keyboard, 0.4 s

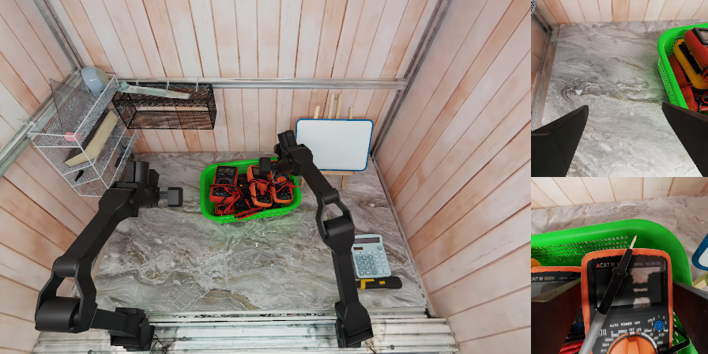R 50 793 673, -25 84 49, 97 22 12, 82. L -353 723 499, -2 80 61, 100 1 1, 85. Camera 907, 0 78 63, 100 0 0

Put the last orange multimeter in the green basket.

R> d1 r9 s1 k1 z4
